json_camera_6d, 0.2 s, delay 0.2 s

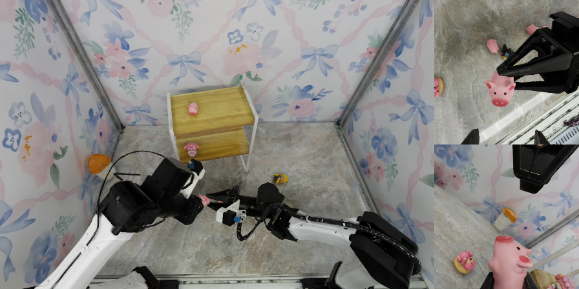R -24 174 720, -98 -11 15, 8 -98 -16, 21. L -65 164 641, 39 23 89, 83 33 -45, 47. Camera 907, -2 -61 -79
{"right": {"position": [-0.024, 0.174, 0.720], "rotation": [-0.163, 0.143, -0.976, 0.082, -0.984, -0.158], "gripper": 0.021}, "left": {"position": [-0.065, 0.164, 0.641], "rotation": [0.394, -0.917, 0.064, 0.833, 0.327, -0.446], "gripper": 0.047}}

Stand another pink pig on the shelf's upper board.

{"right": {"position": [-0.027, 0.183, 0.713], "rotation": [-0.121, 0.201, -0.972, 0.061, -0.976, -0.209], "gripper": 0.016}, "left": {"position": [-0.067, 0.168, 0.643], "rotation": [0.401, -0.912, 0.084, 0.839, 0.329, -0.433], "gripper": 0.047}}
